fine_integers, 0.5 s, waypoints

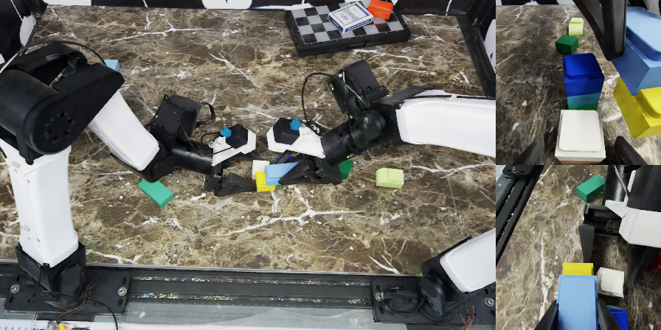R 197 -55 89, -11 75 -65, 99 14 -1, 31. L 236 -1 19, -2 -92 -39, -100 2 -1, 63. Camera -152 -1 689, 52 2 -86, 3 -100 0
19683,-5491,8924,-15753,-17985,-7154,3090,23645,-61,1938,14737,-15173,9847,6324

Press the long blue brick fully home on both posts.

19683,-5491,8924,-15742,-17996,-7158,0,23531,-22,1798,14819,-15136,9705,6415
